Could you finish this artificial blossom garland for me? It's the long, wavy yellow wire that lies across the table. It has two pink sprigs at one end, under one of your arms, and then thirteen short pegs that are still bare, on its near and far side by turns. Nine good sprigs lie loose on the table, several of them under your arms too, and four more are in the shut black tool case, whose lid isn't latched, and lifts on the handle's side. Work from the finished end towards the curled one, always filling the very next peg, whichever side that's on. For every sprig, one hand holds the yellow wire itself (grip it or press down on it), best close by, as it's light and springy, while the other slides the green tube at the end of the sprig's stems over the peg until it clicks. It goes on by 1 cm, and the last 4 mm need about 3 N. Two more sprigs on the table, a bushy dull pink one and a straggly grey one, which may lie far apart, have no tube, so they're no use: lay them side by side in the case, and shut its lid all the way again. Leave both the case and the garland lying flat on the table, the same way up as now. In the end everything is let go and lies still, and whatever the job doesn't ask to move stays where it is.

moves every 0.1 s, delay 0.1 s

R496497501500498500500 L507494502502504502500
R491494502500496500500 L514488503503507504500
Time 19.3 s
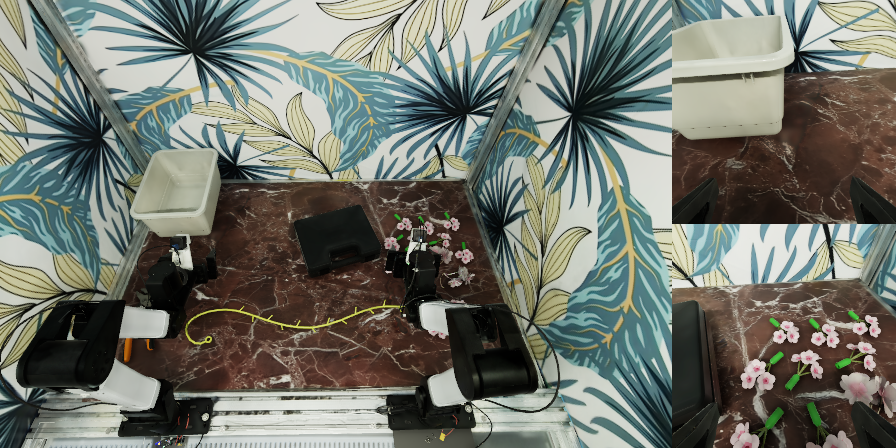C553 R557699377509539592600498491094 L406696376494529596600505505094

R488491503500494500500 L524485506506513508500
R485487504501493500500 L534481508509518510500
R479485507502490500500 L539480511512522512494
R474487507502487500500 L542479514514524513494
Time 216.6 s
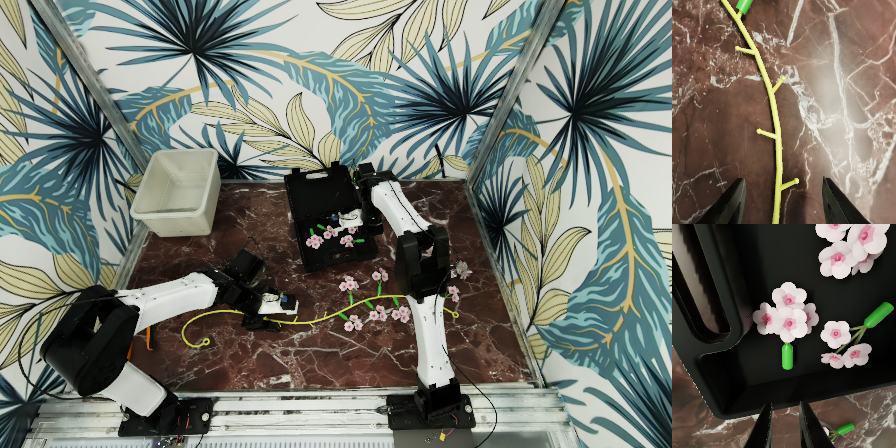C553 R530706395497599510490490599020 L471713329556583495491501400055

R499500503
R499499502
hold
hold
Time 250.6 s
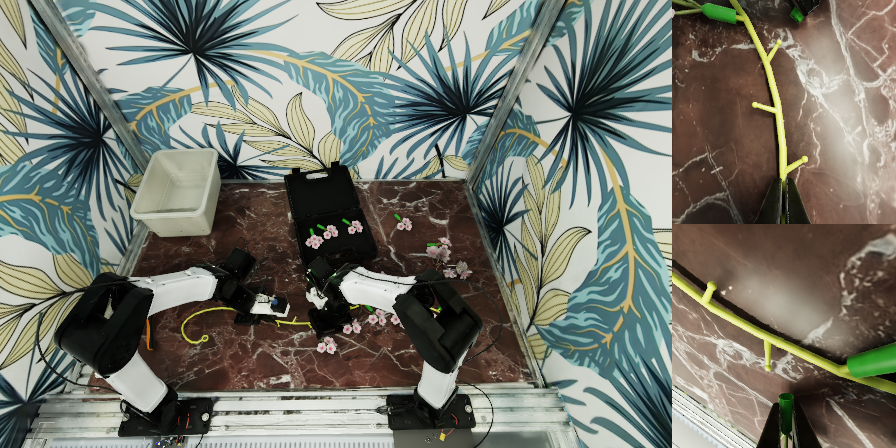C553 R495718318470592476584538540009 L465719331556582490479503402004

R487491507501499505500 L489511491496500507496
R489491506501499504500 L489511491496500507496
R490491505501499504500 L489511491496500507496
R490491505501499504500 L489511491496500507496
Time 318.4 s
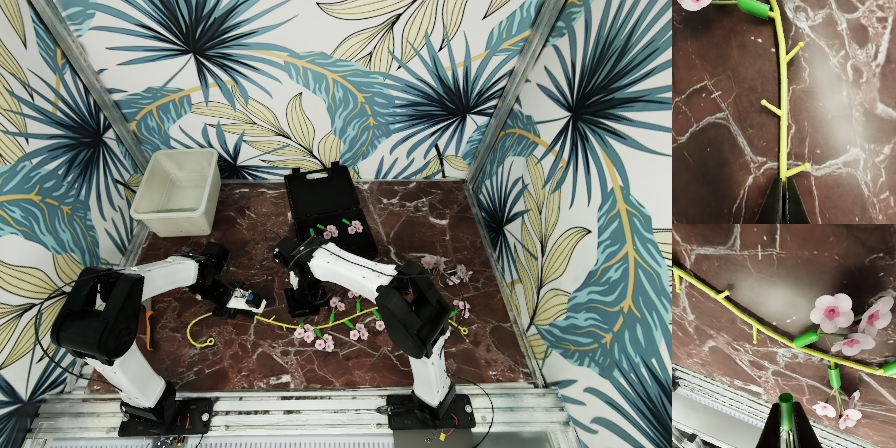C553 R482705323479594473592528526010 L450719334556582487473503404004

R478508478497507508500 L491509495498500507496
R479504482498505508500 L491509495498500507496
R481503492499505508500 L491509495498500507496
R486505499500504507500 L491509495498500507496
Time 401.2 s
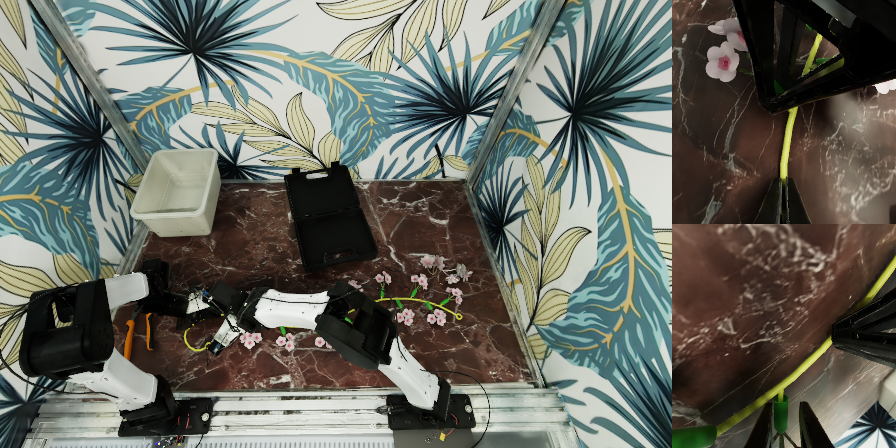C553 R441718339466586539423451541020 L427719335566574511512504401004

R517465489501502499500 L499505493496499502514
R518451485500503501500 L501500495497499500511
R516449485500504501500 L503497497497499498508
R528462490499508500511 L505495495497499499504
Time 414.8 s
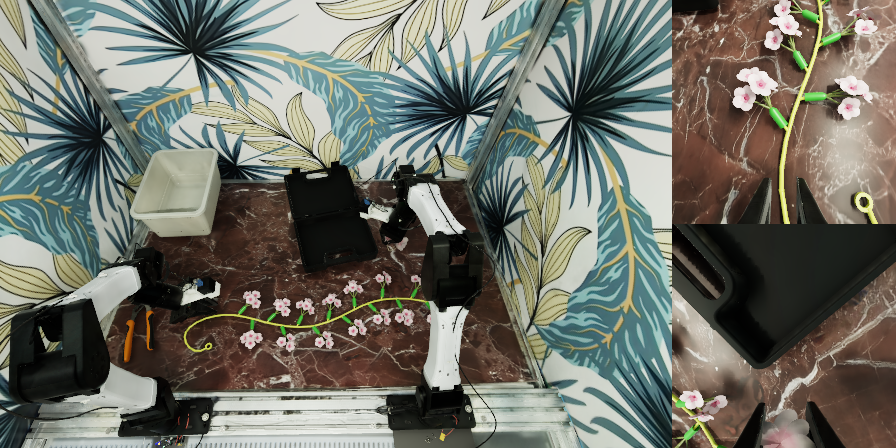C553 R542701386479598506547505588029 L428706334567574510514501401019

R467498519502520504500
R463499521502521504500
R462499522502524504500
R469499520503521503500
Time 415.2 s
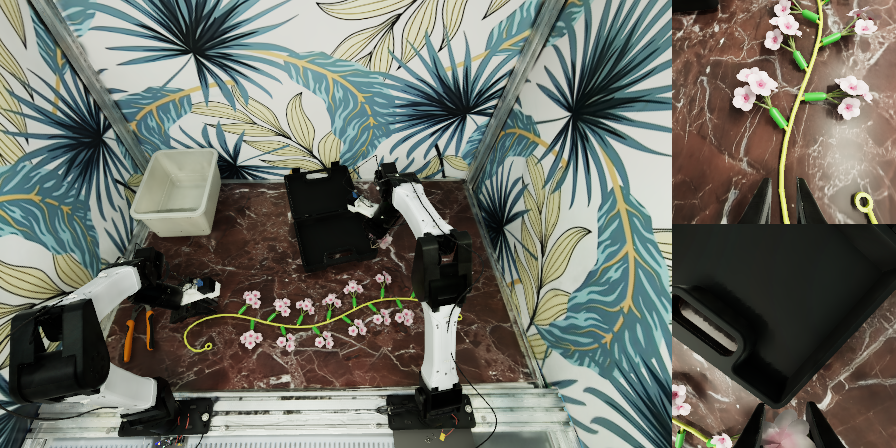C553 R529701389478597510564507577029 L428706334567574510514501401019

R465498520503522503500
R463497522504524504500
R468497522504521504500
R464498522504522504500
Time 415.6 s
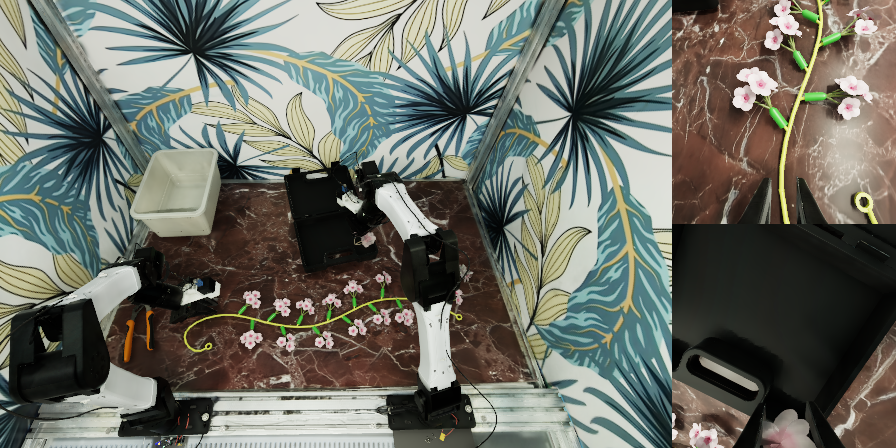C553 R519701391478597514575507565029 L428706334567574510514501401019

R462498523504523504500
R468498522504520503500
R467500520504520503500
R470501518504520503500
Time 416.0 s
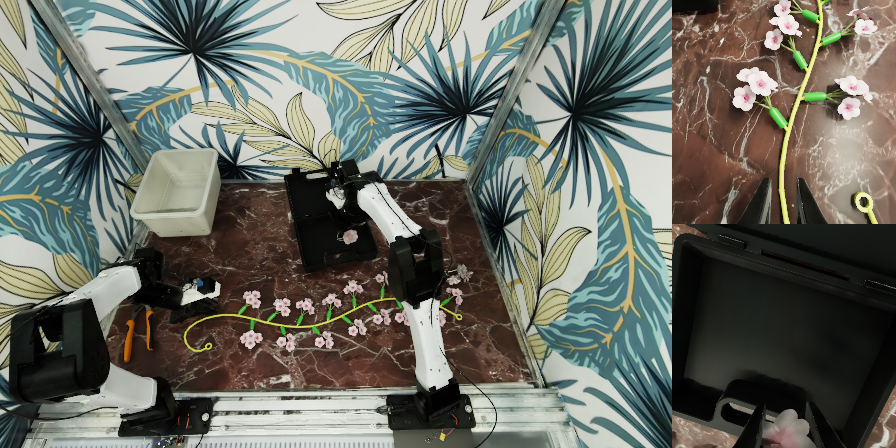C553 R508701395479596519585508551029 L428706334567574510514501401019

R473501518504519503500
R476501516504516503500
R480502515504513502500
R484502514504512502500
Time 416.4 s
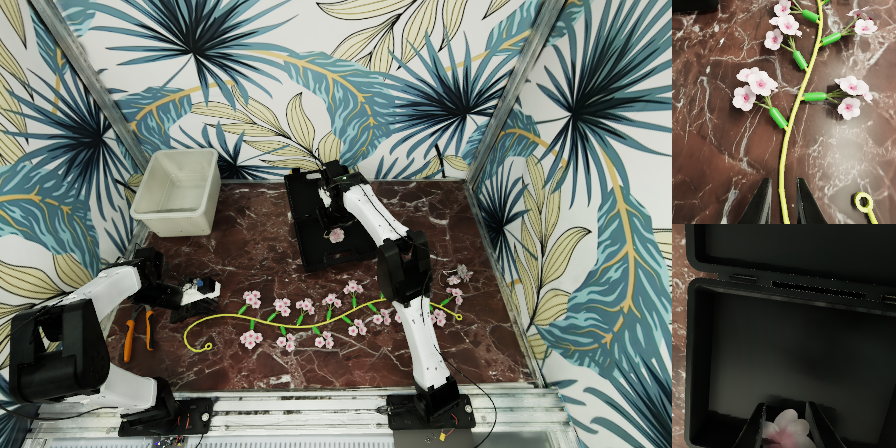C553 R499702397481595523592510537029 L428706334567574510514501401019

R486503513503510502500
R486503511503508502500
R487502511503507502500
R487502509503507501500
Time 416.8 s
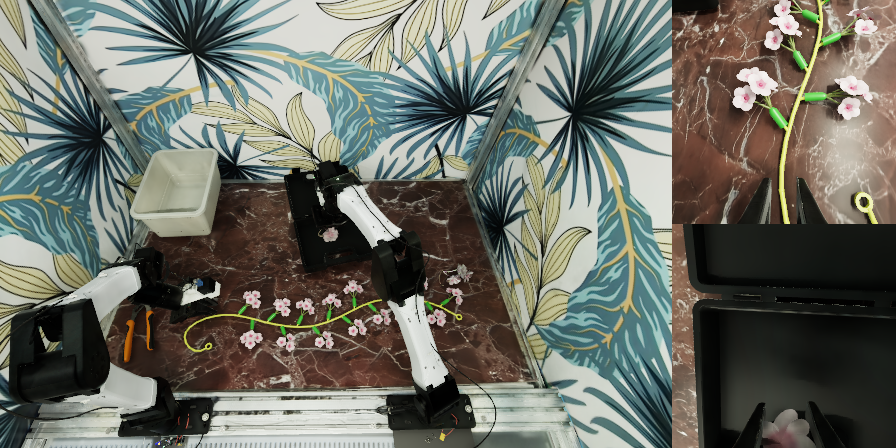C553 R496703399482595525595510530029 L428706334567574510514501401019

R487502510503506501500
R488502509503505501500
R491502508503504501500
R494501506503503501500
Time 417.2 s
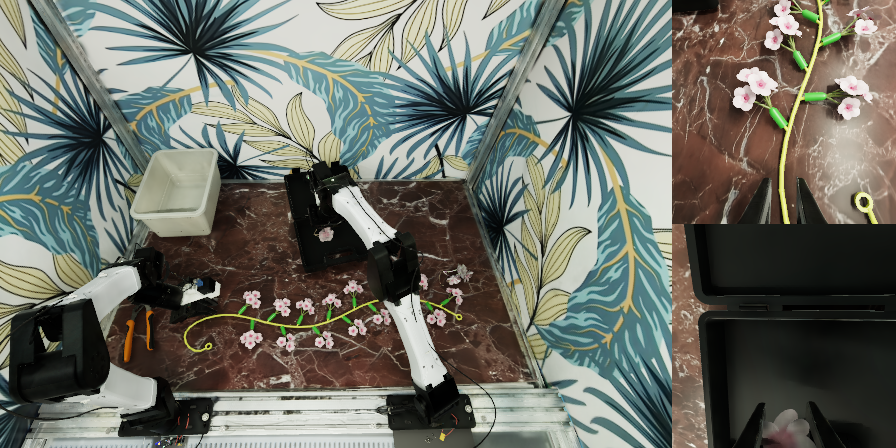C553 R494704399483595526596510526029 L428706334567574510514501401019

R495499507503502501500
R495499507503502501500
R495499506503501501500
R495499506503501501500
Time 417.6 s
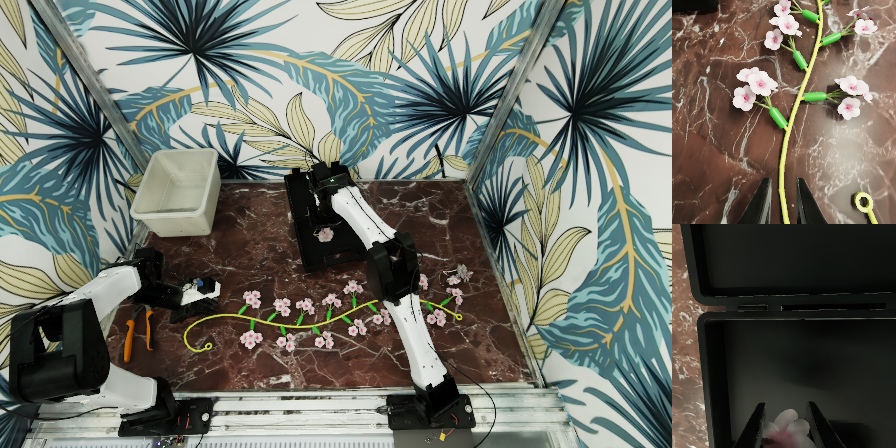C553 R494704400483595526596510525029 L428706334567574510514501401019

R495499506503501501500
R495499506503500501500
R496500505
R498500504
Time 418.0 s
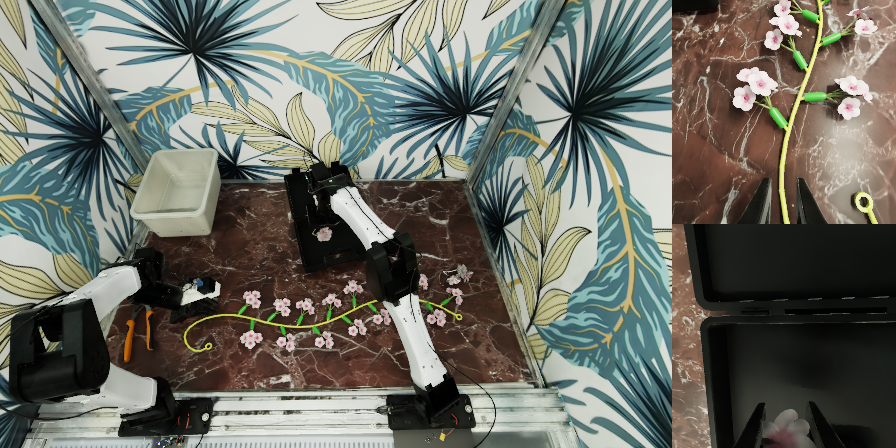C553 R493704400483594528596510524029 L428706334567574510514501401019

R500499502
hold
hold
hold
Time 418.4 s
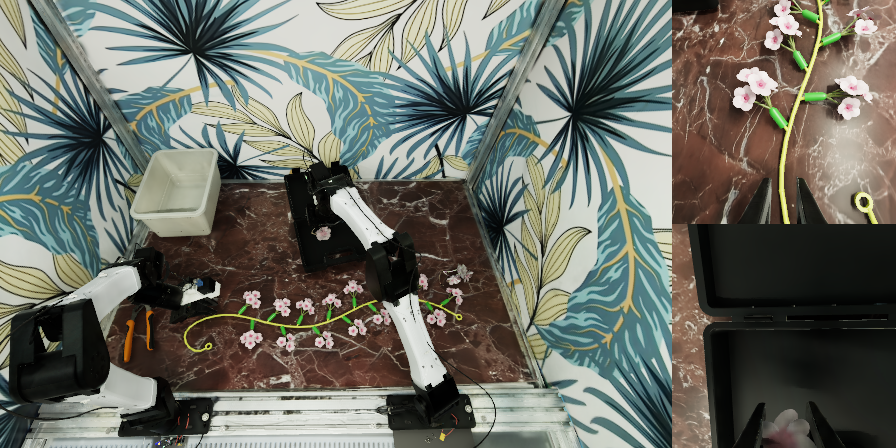C553 R492704401482594529596511525029 L428706334567574510514501401019

hold
R501507499498500499500
R501514499497500499500
R501520499496500498500
R501522498496500498500
R501519499497500498500
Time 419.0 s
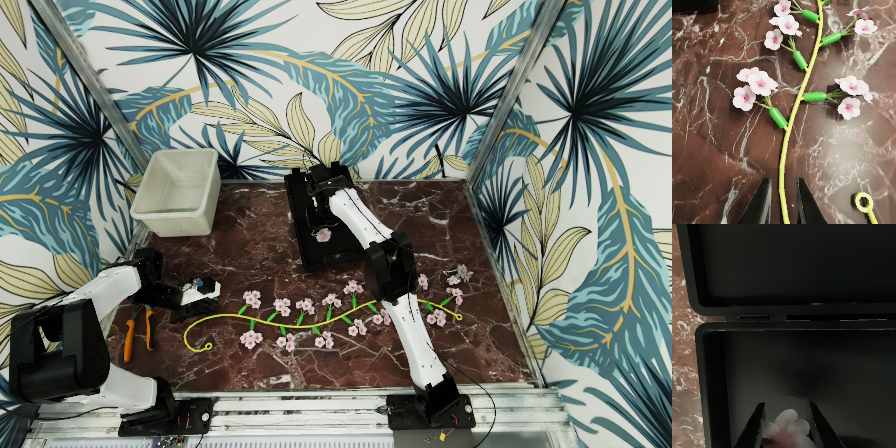C553 R492709401484595526597510524029 L428706334567574510514501401019

R501511499
R501509500498500499500
R501510499
R501513499
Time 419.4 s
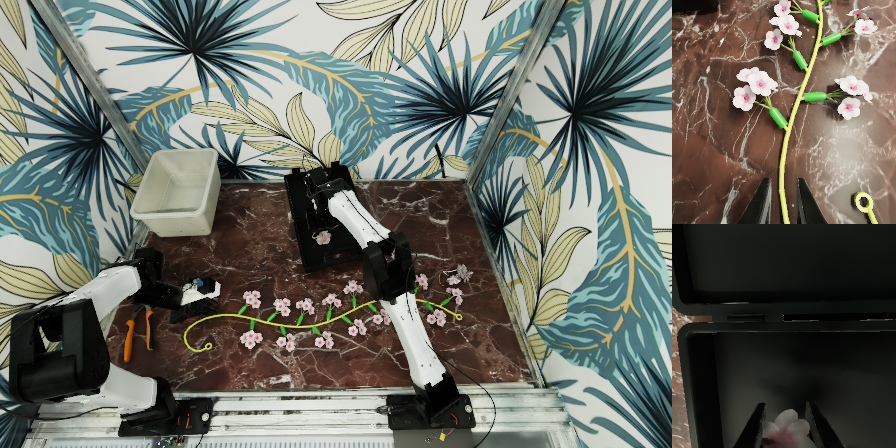C553 R492711401484595526597509524029 L428706334567574510514501401019

R502514498497500499500
R501514498497500499500
R502513498497500499500
R501509498
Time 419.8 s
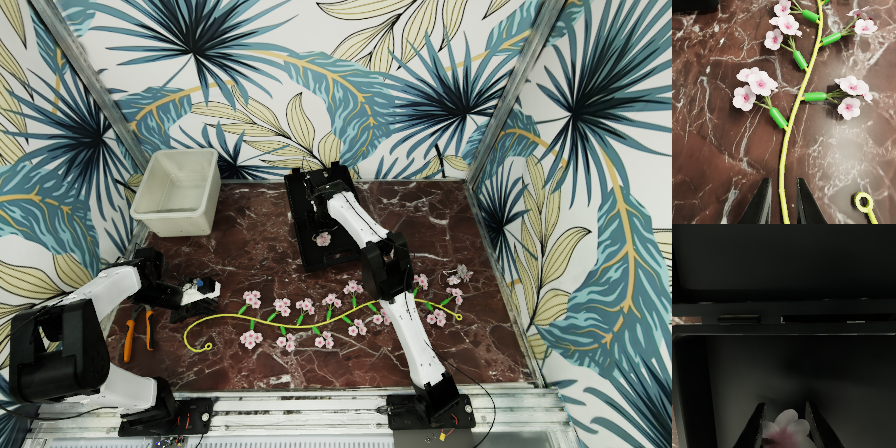C553 R492714401485596524597509524029 L428706334567574510514501401019

R501504499
hold
hold
hold
R501501499
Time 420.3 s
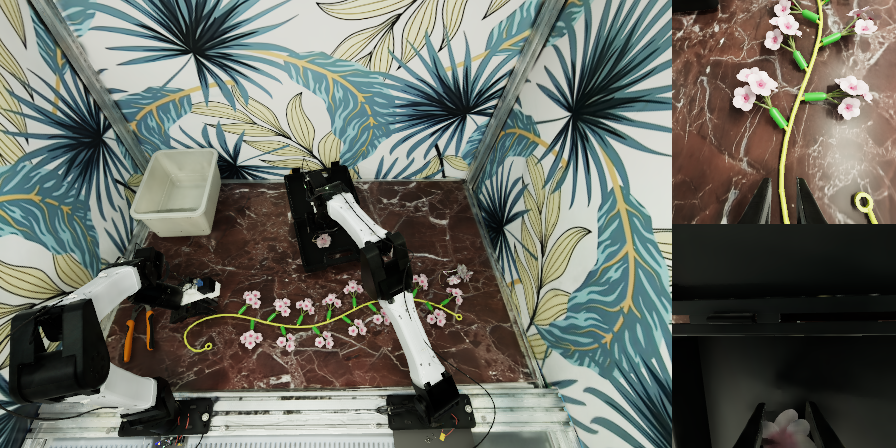C553 R492715401485596524597509524029 L428706334567574510514501401019

R501502498
R501503498
R502502498
R502502498
hold
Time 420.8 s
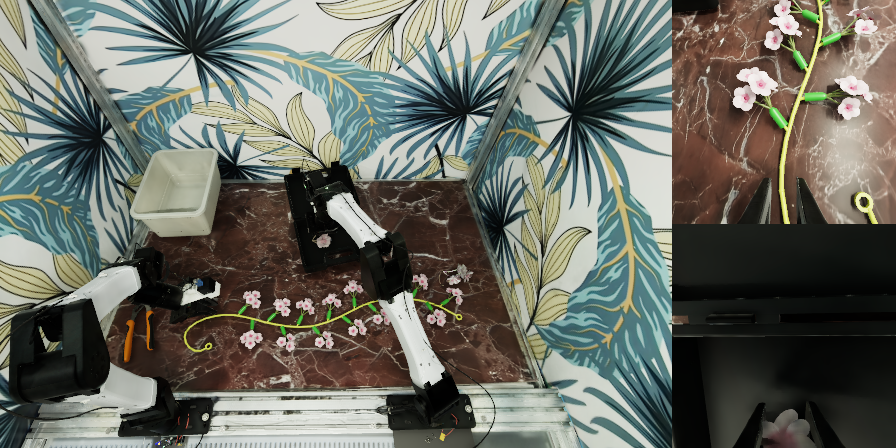C553 R492715401486596523597509524029 L428706334567574510514501401019

hold
R501502499500500500524
R501503499499500500524
R501502499500500500514
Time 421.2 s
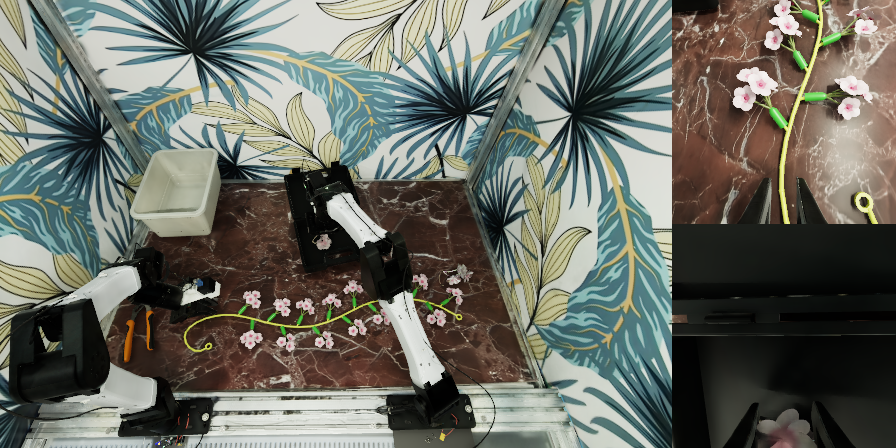C553 R493716401486596523597508524052 L428706334567574510514501401019

hold
R499488500502500501500
R499475502504500502500
R499454503507500503500
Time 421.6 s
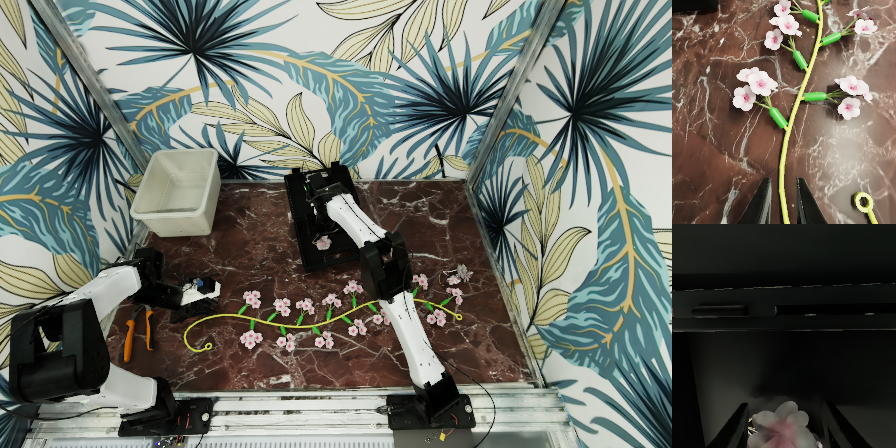C553 R493717400486597522597508524052 L428706334567574510514501401019

R499434503509500504500
R507426501510497505500
R516424500511494505500
R528443492507489503505
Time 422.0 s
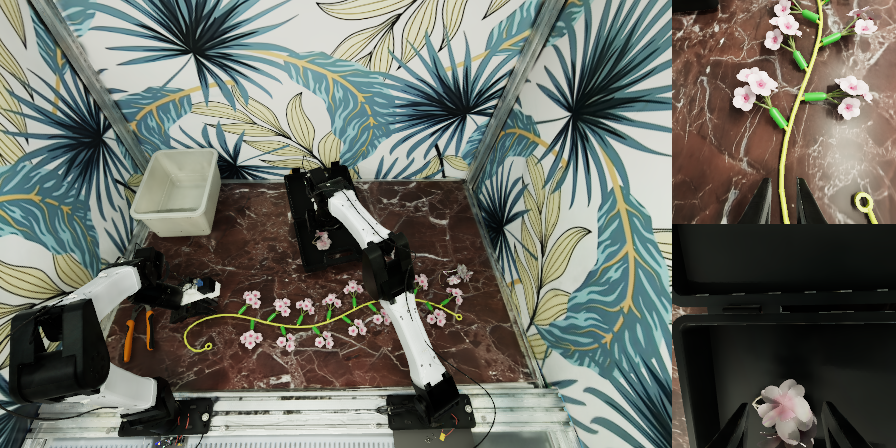C553 R494705400484595526596509526052 L428706334567574510514501401019

R539466488503486501505
R542485487500484500500
R540492487500482500500
R536488487502480500500
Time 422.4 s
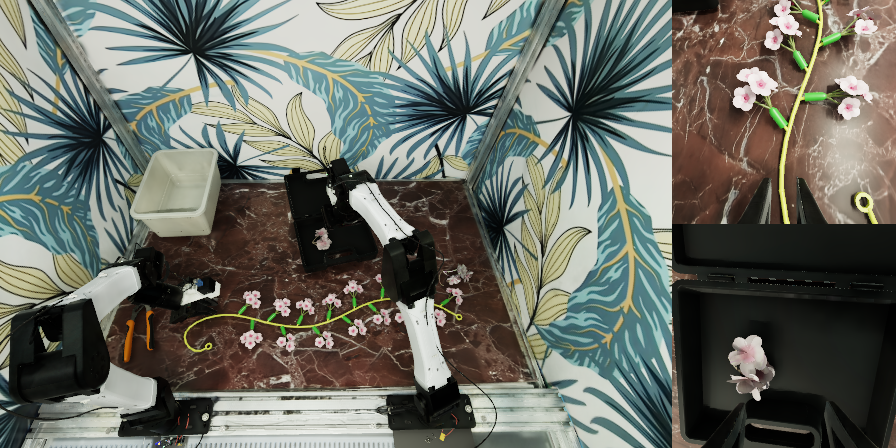C553 R509702395483596520593509535056 L428706334567574510514501401019

R534482487503479501500
R533478488505478501508
R534478488505478501508
R536482486503478500500
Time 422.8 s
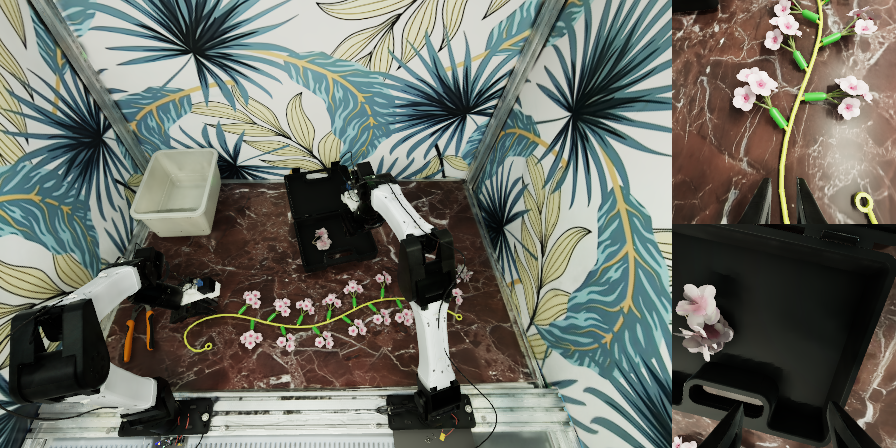C553 R523702391482597515586508550064 L428706334567574510514501401019

R536484485503478500500
R537486482502478500500
R537487480501478499500
R537486480501478499507
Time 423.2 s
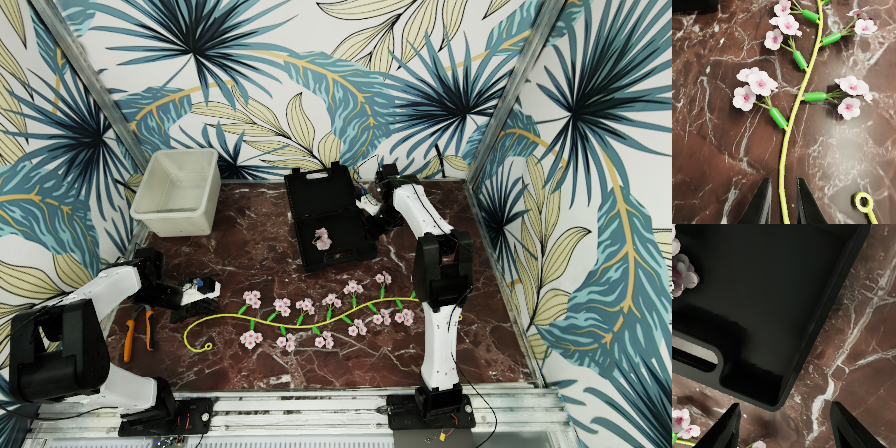C553 R536702389482598511578507562064 L428706334567574510514501401019

R537486480501478499507
R536486478500478499500
R537486478501478498500
R536486478501478498500
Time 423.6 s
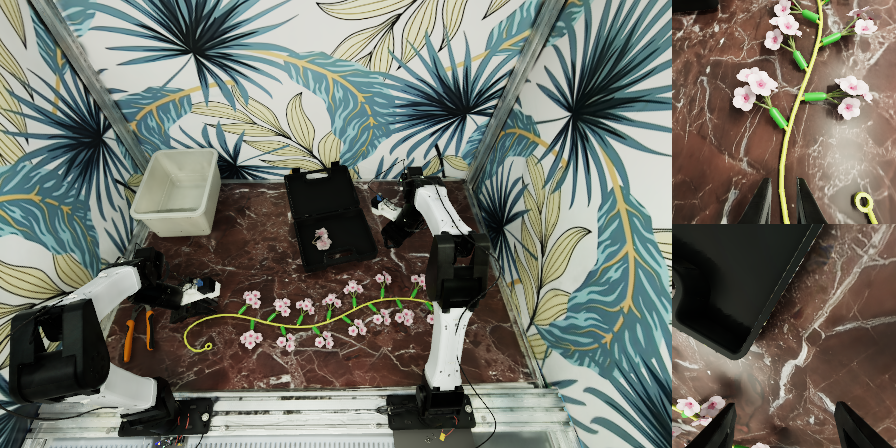C553 R552703384484598506565506576070 L428706334567574510514501401019

R537487477501478498500
R538487478501478497508
R539488477501478497508
R539488477500478496500
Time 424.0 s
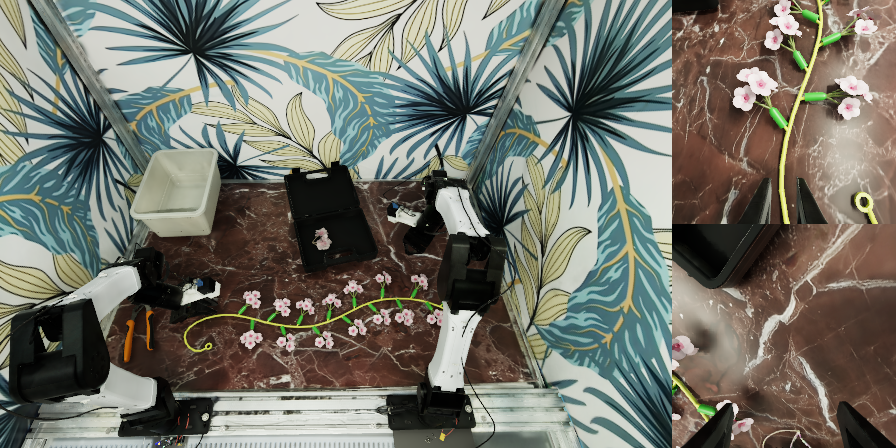C553 R566703380485599504551505586078 L428706334567574510514501401019

R539488477500478496500
R539489477500478496500
R540489477501478496500
R540492477501478496506
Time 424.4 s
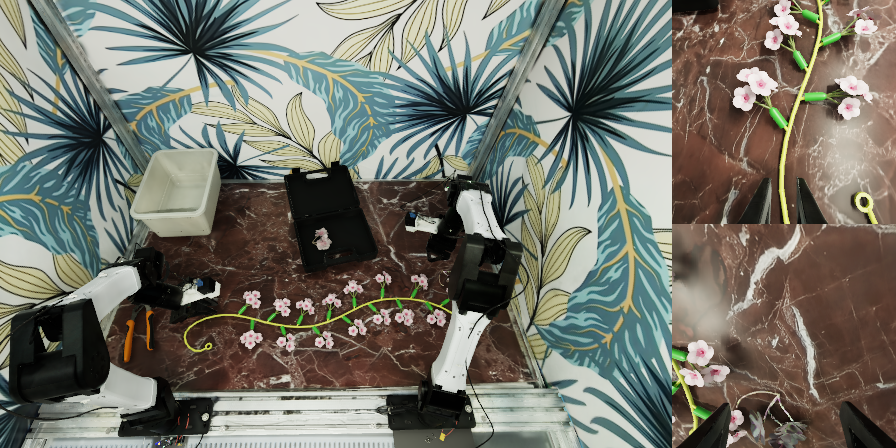C553 R581703376489599501536503593078 L428706334567574510514501401019

R536494477501479496506
R531494480501480496500
R524493484501483496500
R519493489502485497500
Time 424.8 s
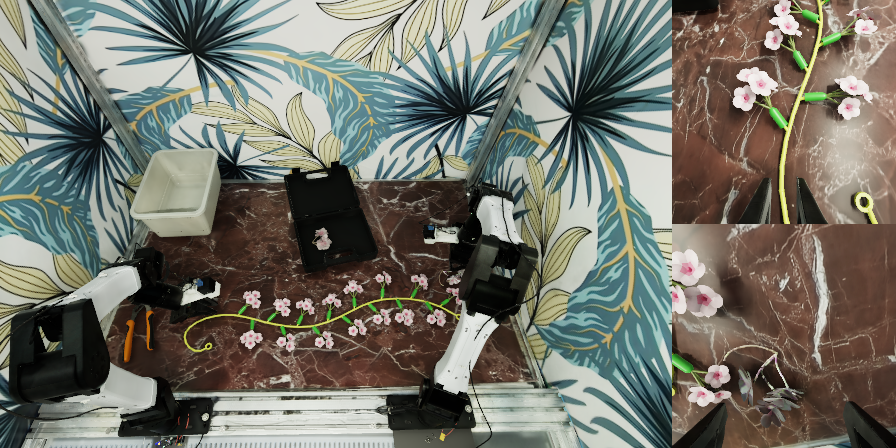C553 R593705371492600499521503598083 L428706334567574510514501401019

R514495490502488497500
R511497491501490498500
R508497492501492498500
R507495494502494498500
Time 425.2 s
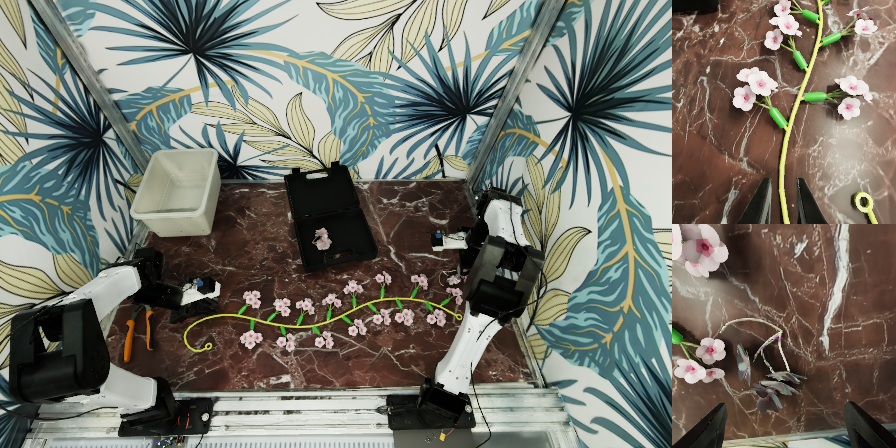C553 R598706370494600499513502599083 L428706334567574510514501401019

R506496493501495499500
R506496493501495499500
R507495494501495499500
R505495494501496499500
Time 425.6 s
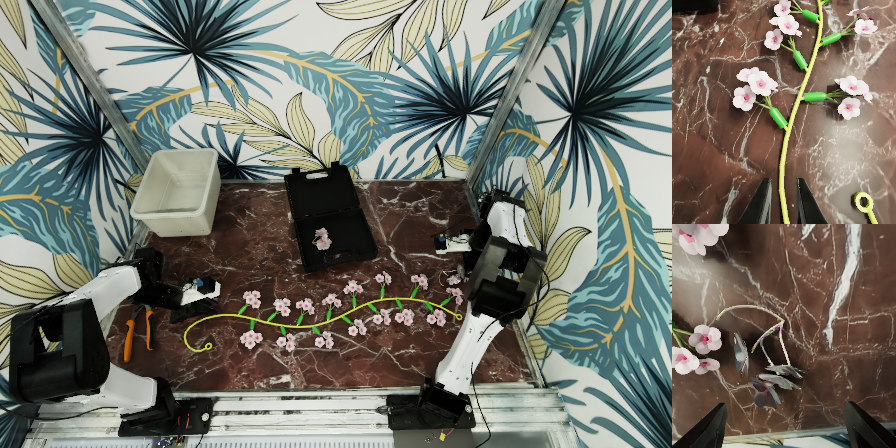C553 R601708369495600500509501600083 L428706334567574510514501401019

R502494494500497499500
R499494494
R498493494
R498493494
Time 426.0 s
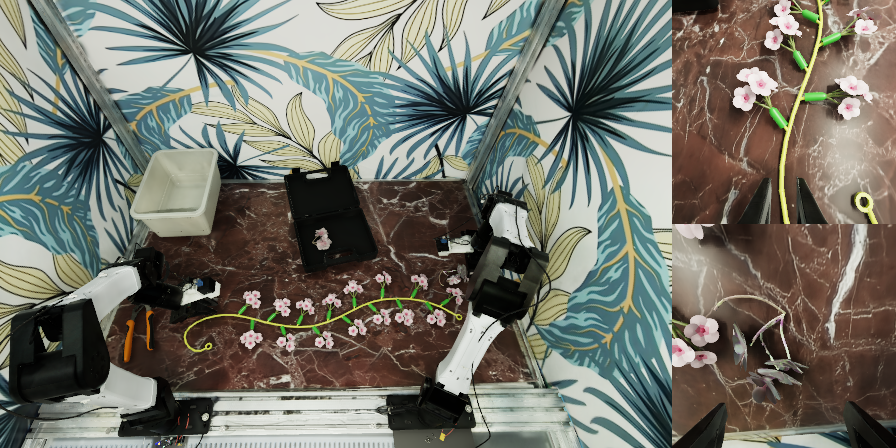C553 R602708369496600500507500600083 L428706334567574510514501401019

R498493495
R498493496
R498493496
R498494496
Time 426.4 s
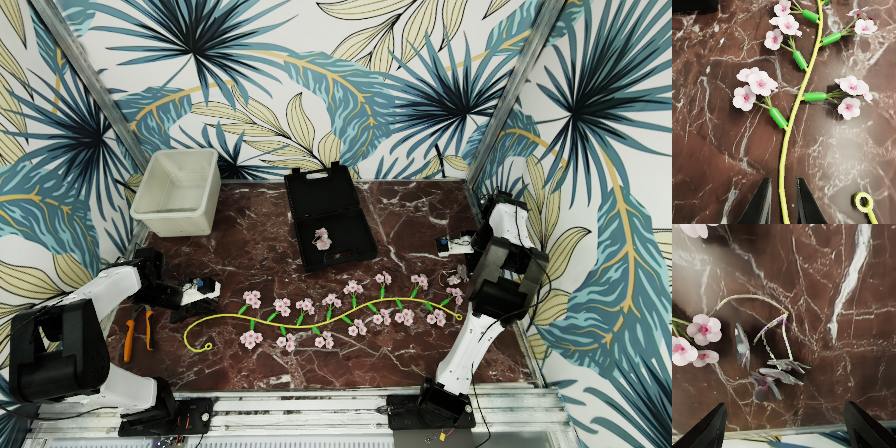C553 R602707369496600500506500600083 L428706334567574510514501401019

R499497497
R499500498
hold
hold
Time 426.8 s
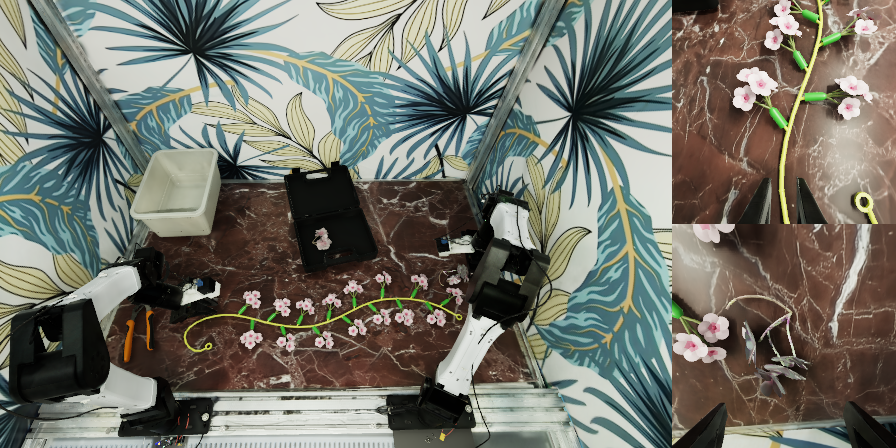C553 R601706368496600500506500600083 L428706334567574510514501401019

hold
R500510500
R501519500
R501525501
R503525505
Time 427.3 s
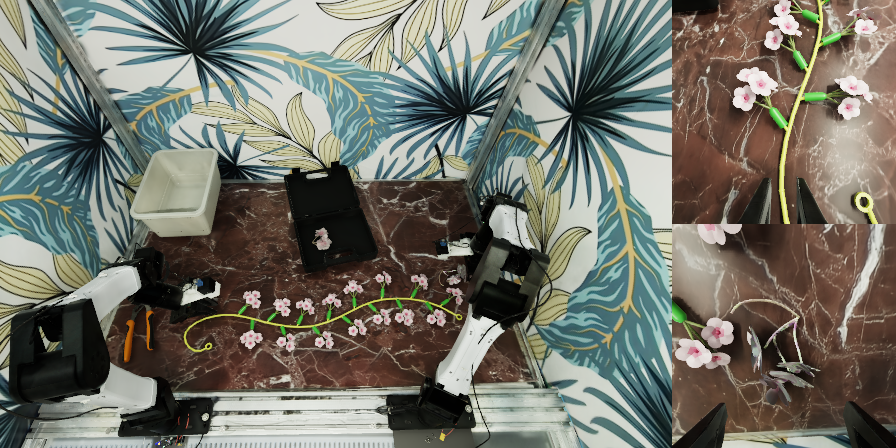C553 R601709366495600498506502600083 L428706334567574510514501401019

R504524507
R504519507
R504520506
R503520505
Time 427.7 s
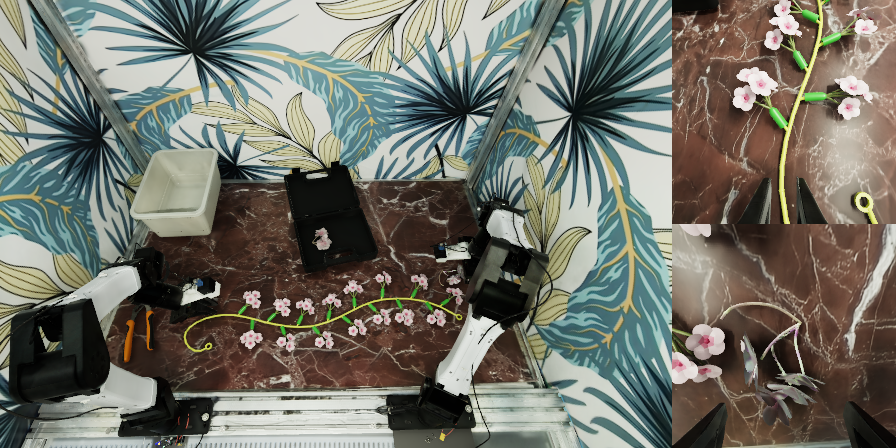C553 R601712367496600500506500600083 L428706334567574510514501401019

R503522503
R502523502
R502522502
R502522503
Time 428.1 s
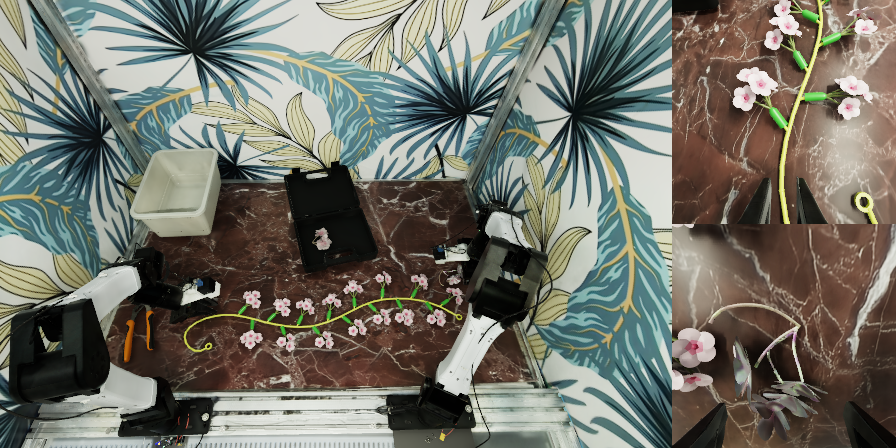C553 R601715367496600500506500600083 L428706334567574510514501401019

R502519503
R502516503
R502514502
R502513501
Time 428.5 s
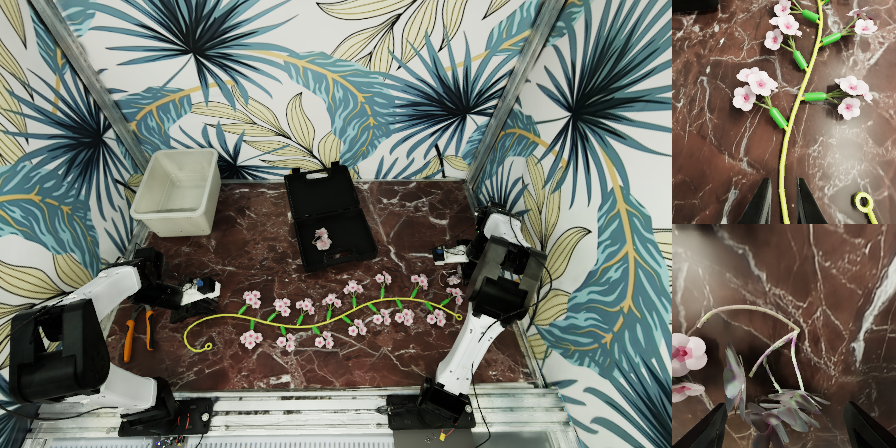C553 R601717367497600501506499600083 L428706334567574510514501401019

R501513501
R501513501499500501495
R501511500499500501495
R501507500499500501492
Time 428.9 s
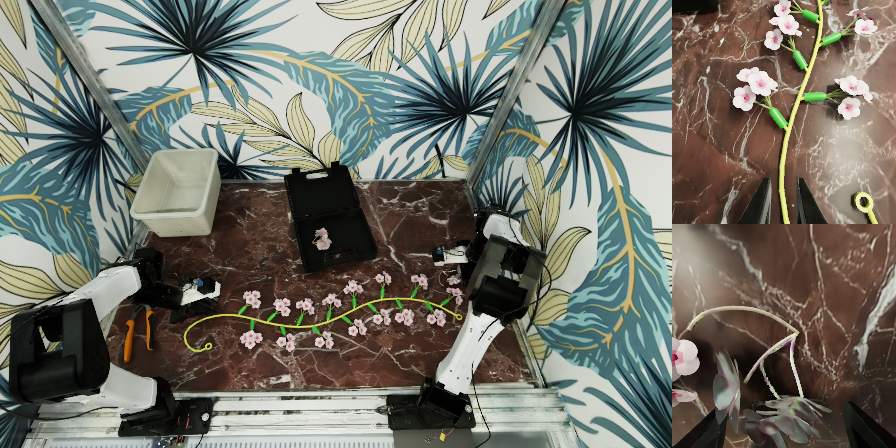C553 R601720367496600500506500600079 L428706334567574510514501401019

R500502501500500501492
R500499502501500500492
R500498502501500500492
R500498502501500500492
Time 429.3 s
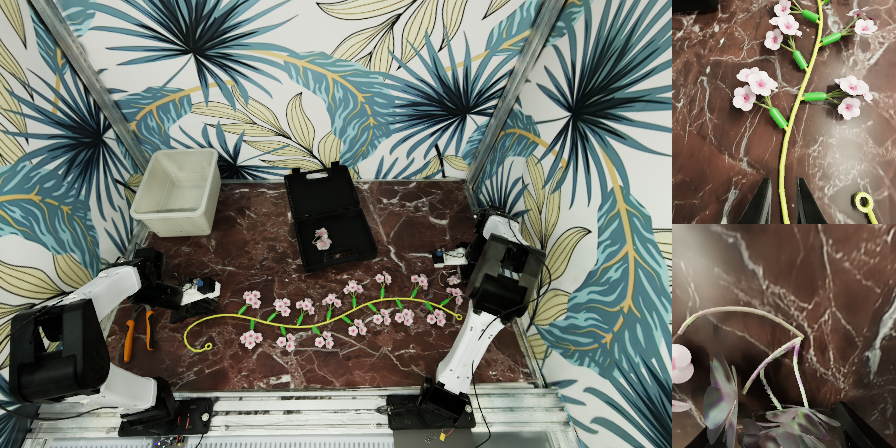C553 R602721367496600499506501600068 L428706334567574510514501401019

R499498501500500500492
R499498501500500500492
R499498501500500500492
R499498501500500500492
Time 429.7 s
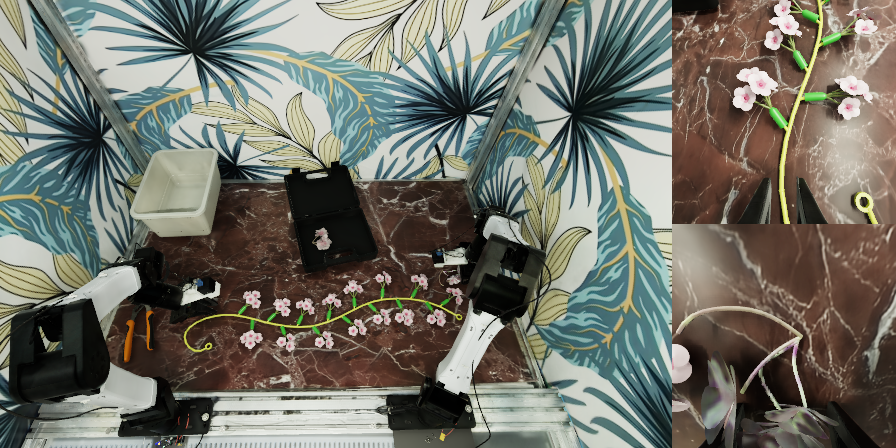C553 R602721367496600499506501600057 L428706334567574510514501401019

R499498501500500500492
R500498501500500500492
R500498501500500500492
R500499501500500500492
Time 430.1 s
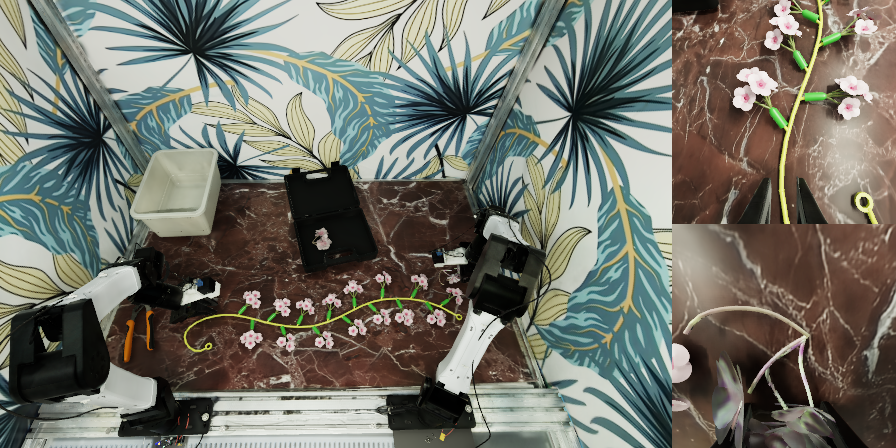C553 R602720368496600500506501600049 L428706334567574510514501401019

R500499500500500500495
R500500499500500501495
R500500499500500501506
hold
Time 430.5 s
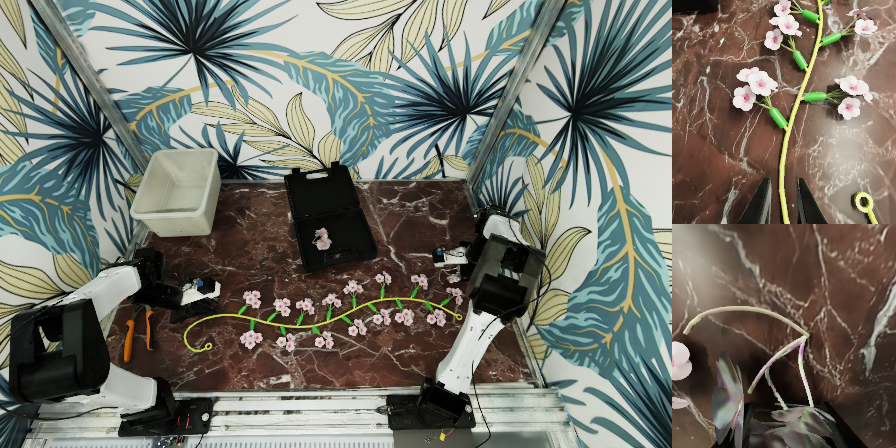C553 R602720368496600499506501600048 L428706334567574510514501401019

hold
hold
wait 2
R500488502 L502489505499497498500
R500477504 L505477510497495497500
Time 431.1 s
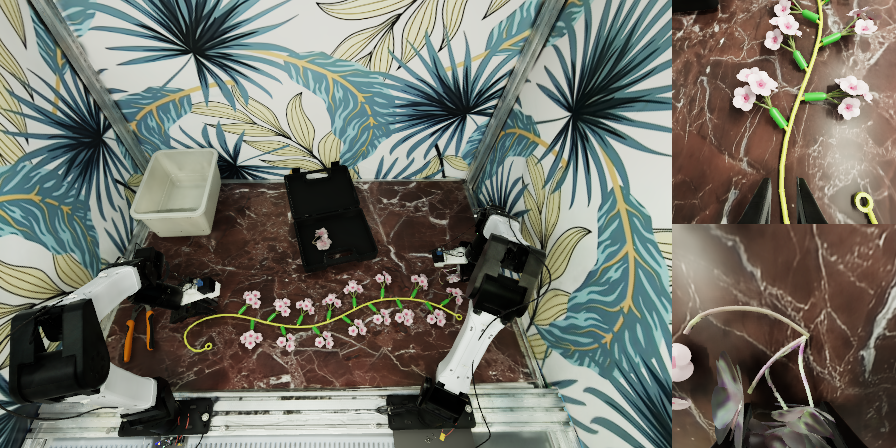C553 R602720368495600500506501600048 L428706334567574510514501401019

R498462505500501500500 L510463522495490493500
R494452504500503500500 L515453532492485489500
R485459502499506501500 L521462536489482486506
R479467501498509501500 L524475537486481484506
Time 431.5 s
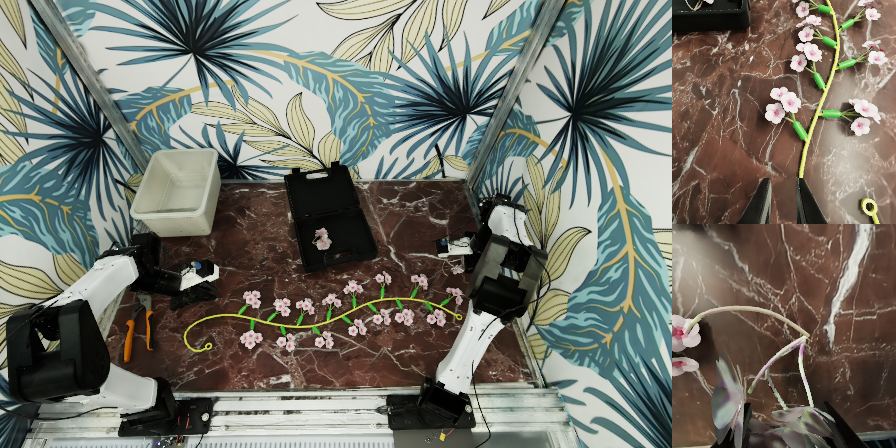C553 R603709371496600501507499600048 L430694344569571516524498403021

R478478499498508501500 L520489527487484486500
R478479501500510501500 L519493533489483486505
R479478503501512500500 L519491540491482486500
R484478504502510500500 L517490538494485488500
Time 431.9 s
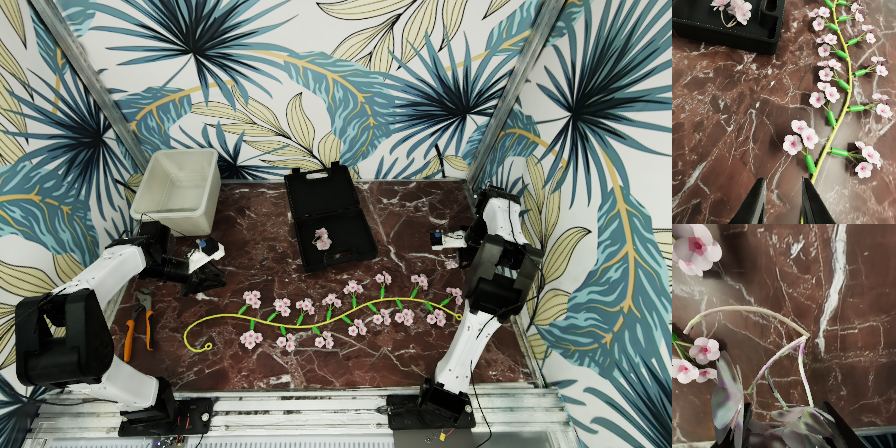C553 R597706371494600498513503599048 L435693351574566517537482409027

R474479510503514499500 L518490541495485488500
R466483513503518500500 L518489543495484487500
R465485512503519500500 L517489541496486488500
R462486514504521500500 L518489544496485488508
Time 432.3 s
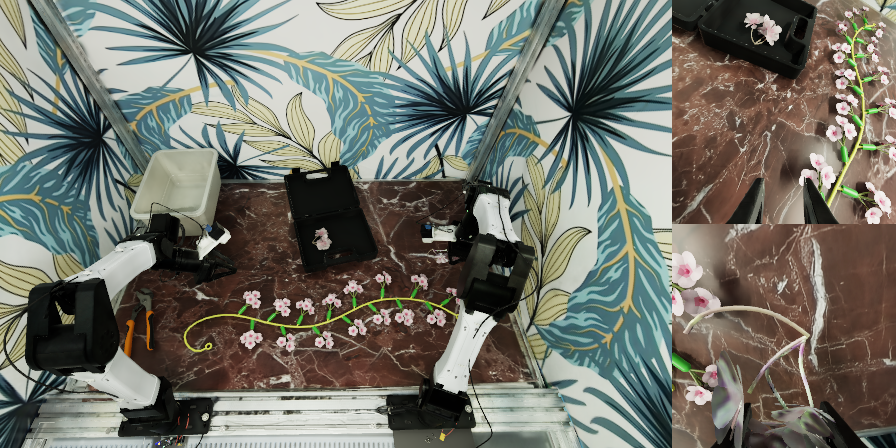C553 R588704374493600498524504597048 L439693361577560522548470417028

R463486515504524500500 L519488546496484487508
R468487514504522500500 L517487543497485488505
R465488516505523501500 L518487546497485487505
R463488519506524501500 L518485548497484487505
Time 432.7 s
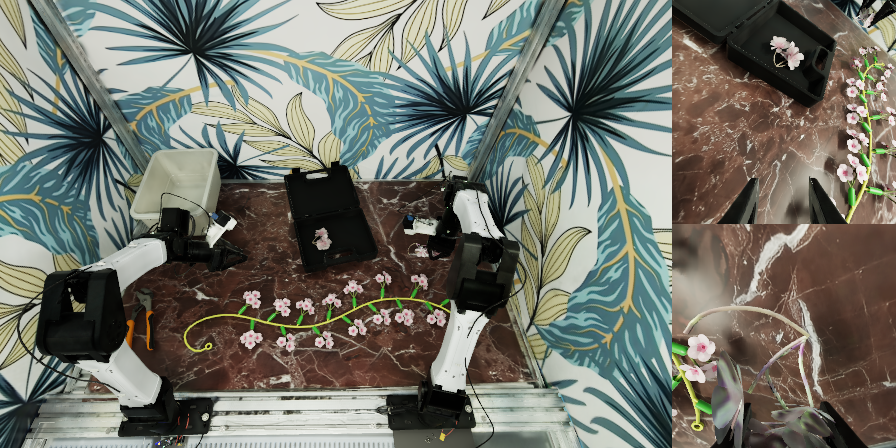C553 R576704376492600498540505591048 L444694371578555529556459428037

R468488519506523500500 L516485545498486488500
R465488521506523500500 L517485546498485488505
R463489523506525501500 L517485549497483488505
R468491521505523501500 L515486546499484490500
